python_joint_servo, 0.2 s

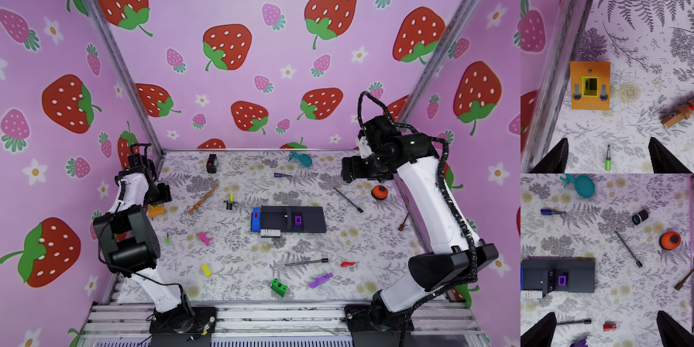R joints 13 93 112 -83 6 11, 349 -245 308, 45 1 -89, 0 -100 -1, 92. L joints 21 103 82 -51 -2 2, 376 456 117, 27 14 -95, 33 -94 -4, 73. Camera -123 66 883, 64 0 -77, -1 -100 0
right.servo_j([0.230, 1.620, 1.952, -1.443, 0.097, 0.199])
right.gripper.move(0.092)
left.servo_j([0.371, 1.804, 1.432, -0.887, -0.036, 0.040])
left.gripper.move(0.073)

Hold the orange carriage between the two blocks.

left.servo_j([0.440, 1.874, 1.482, -0.883, 0.031, 0.126])
